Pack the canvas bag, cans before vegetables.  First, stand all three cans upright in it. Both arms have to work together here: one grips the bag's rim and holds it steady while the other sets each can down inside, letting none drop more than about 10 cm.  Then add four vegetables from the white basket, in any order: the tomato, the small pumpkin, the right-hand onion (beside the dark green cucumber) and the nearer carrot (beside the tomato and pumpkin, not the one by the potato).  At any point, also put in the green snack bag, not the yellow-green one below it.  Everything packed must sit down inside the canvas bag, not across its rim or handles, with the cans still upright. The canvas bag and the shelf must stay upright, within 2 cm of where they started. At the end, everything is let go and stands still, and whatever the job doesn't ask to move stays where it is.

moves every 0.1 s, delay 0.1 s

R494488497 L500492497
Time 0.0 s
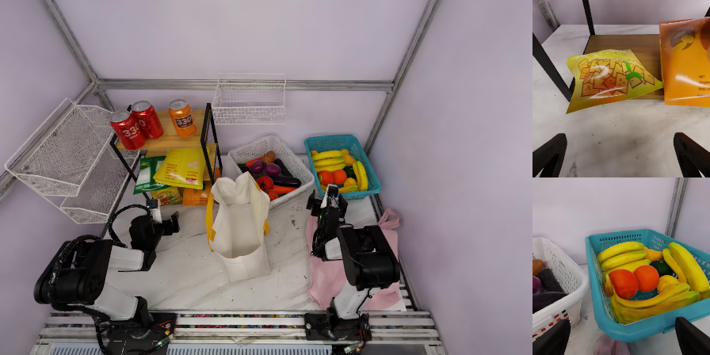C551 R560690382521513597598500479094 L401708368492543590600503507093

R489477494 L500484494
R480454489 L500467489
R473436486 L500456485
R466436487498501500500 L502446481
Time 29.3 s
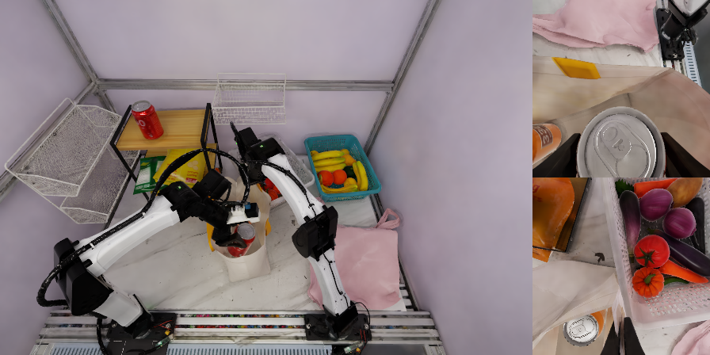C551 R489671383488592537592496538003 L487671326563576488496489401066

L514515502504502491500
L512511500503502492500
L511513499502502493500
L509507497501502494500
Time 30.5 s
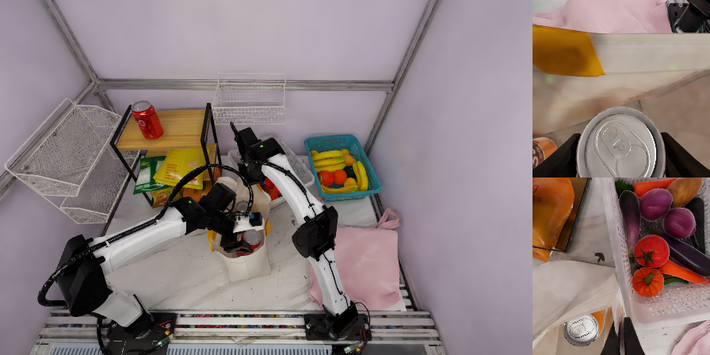C551 R489671383488592537592496538003 L491682328568573493496494400066

L502496496498502498500
L501497497
L501498499
hold
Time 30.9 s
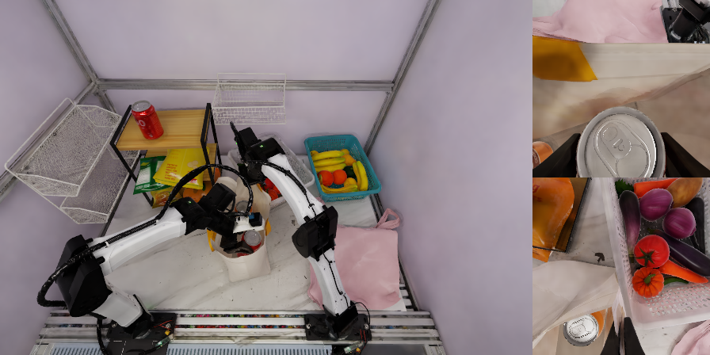C551 R489671383488592537592496538003 L491681327569572490494492400066

hold
hold
hold
L500499501501500500514
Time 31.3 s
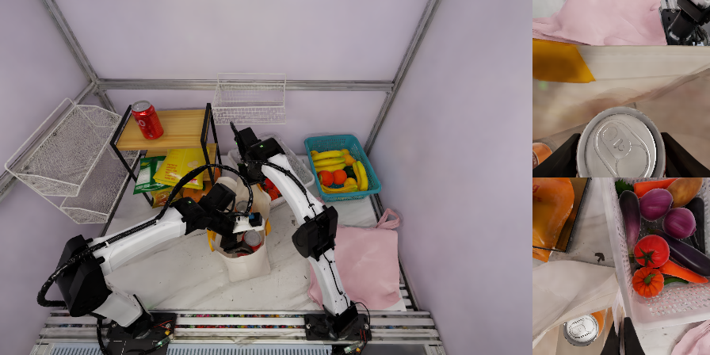C551 R489671383488592537592496538003 L491681327569572490494492401066

L500499501500500500509
L499500501500499501505
L498506502500499503500
L497510501499498504500
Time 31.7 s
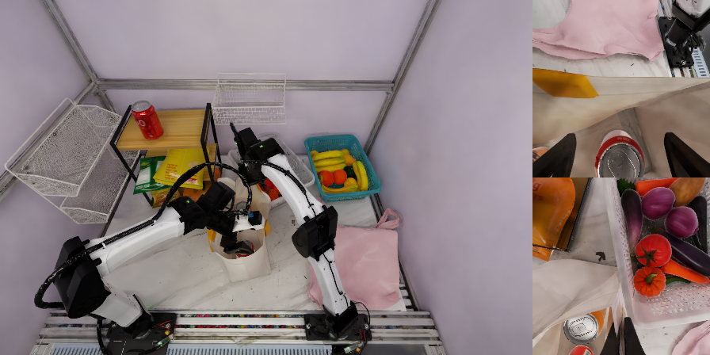C551 R489671382488592536592497539003 L492678327571569490492493401076

L496510501499498504500
L496510501499498504500
L496510501499499504500
L497509501499499504500
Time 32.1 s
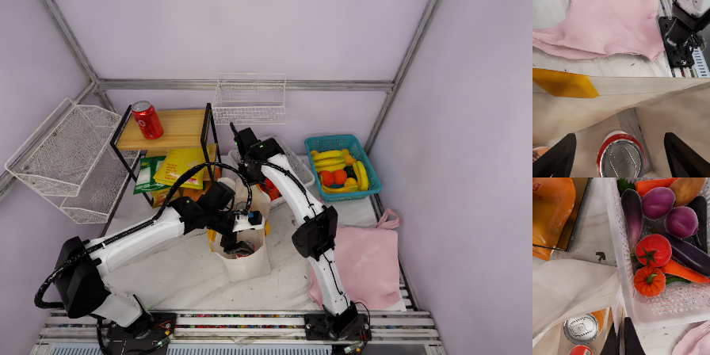C551 R489671382488592536592497539003 L492678327571569490493494400076

L496495499499499503500
L496481497
L495456496
L495436495
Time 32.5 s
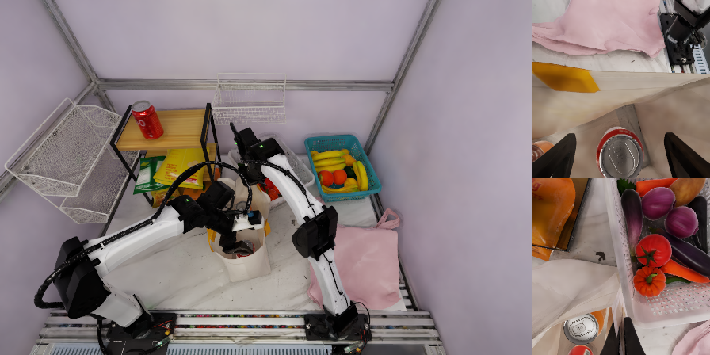C551 R489671382488592536592497539003 L491676327569571491494493400076

L488429494
L480433493498499502500
L464448499498488502500
L453460508498476501500
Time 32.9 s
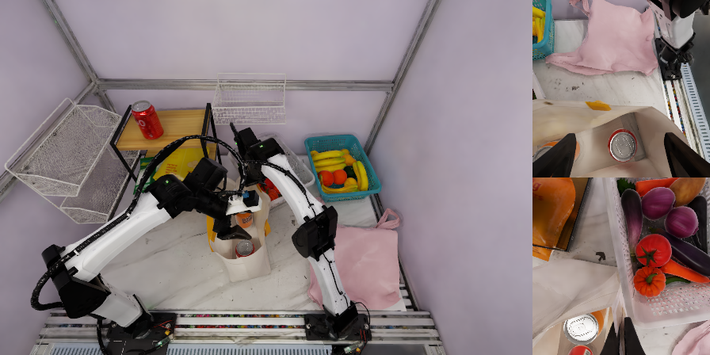C551 R489671382488592536592497539003 L490650327573568495495499400076

L440468518499466500500
L434462525503461497500
L432462529505459495500
L433466533504459495500
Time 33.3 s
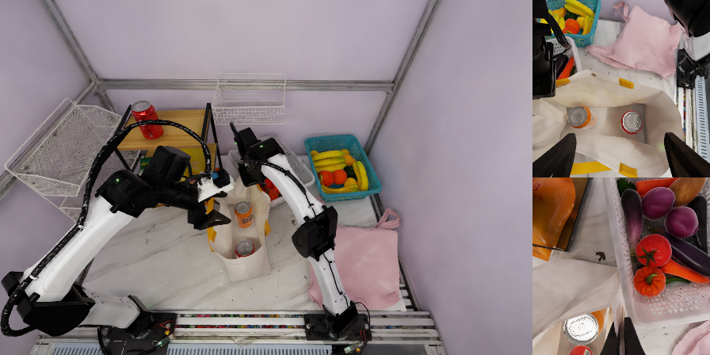C551 R489671382488592536592497539003 L469635334572565526532503405076

L435469535504459495504
L435467536504459495500
L434460535507458494500
L432454533509458493500
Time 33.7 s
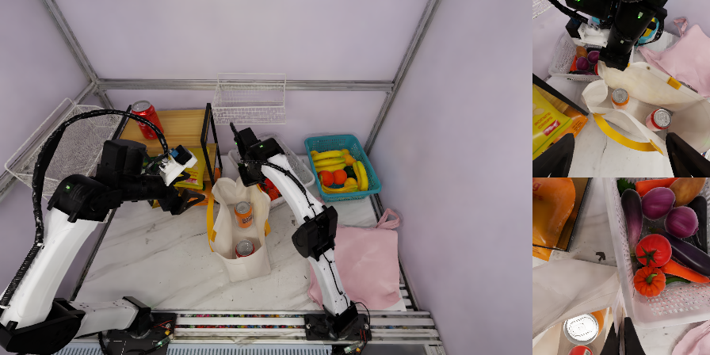C551 R489671382488592536592497539003 L452627344559562552564504423079

L430453532510458493500
L430453532510458493500
L431456533509458494500
L432460537508458494500
